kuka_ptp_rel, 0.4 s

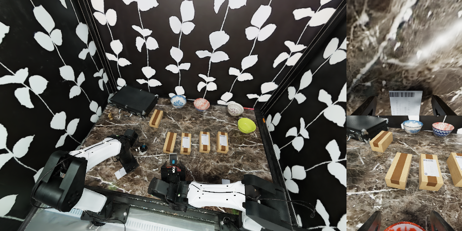R joints 80 100 55 -15 60 55, 209 19 111, 90 7 -43, 9 -100 2, 60. L joints -14 86 44 -48 -1 33, 217 252 19, -1 1 -100, -73 -69 -1, 72. Camera -61 19 797, 64 2 -77, 7 -100 3

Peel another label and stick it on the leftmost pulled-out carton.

R: GRIP(60.3)
L: PTP_REL {A1 0.16, A2 0.89, A3 -0.45, A4 1.07, A5 0.09, A6 0.23}
L: GRIP(56.4)
